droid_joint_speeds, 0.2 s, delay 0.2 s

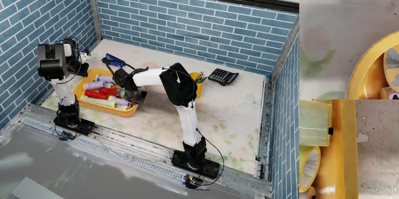R joints 69 110 78 -44 24 66, 206 51 76, 44 6 -89, 2 -100 -6, 8. L joints 28 79 46 -37 16 22, 276 397 81, 41 -9 -91, 2 -99 11, 8. Camera -590 -328 992, 65 26 -72, 37 -93 0

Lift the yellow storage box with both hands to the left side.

[0.00, 0.00, 0.00, 0.00, -0.02, 0.00, 1.00, 0.00, -0.02, -0.02, 0.03, 0.01, 0.03, 1.00]
